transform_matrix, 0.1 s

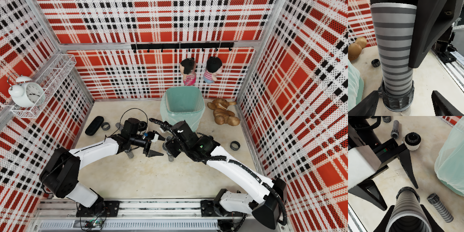R 236 -54 236, 48 51 -72, 73 -68 0, 36. L 244 -19 183, -15 -95 -27, -97 19 -12, 72. Camera -129 -86 890, 63 1 -78, 0 -100 -2
right matrix: 0.489 0.731 0.476 0.236 0.525 -0.682 0.508 -0.054 0.696 0.002 -0.718 0.236; gripper: 0.036
left matrix: -0.166 -0.975 -0.149 0.244 -0.248 0.187 -0.950 -0.019 0.954 -0.121 -0.273 0.183; gripper: 0.072

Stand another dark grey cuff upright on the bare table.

right matrix: 0.489 0.731 0.476 0.236 0.525 -0.682 0.508 -0.055 0.696 0.002 -0.718 0.236; gripper: 0.000
left matrix: -0.158 -0.981 -0.113 0.249 -0.257 0.152 -0.954 -0.037 0.953 -0.122 -0.276 0.182
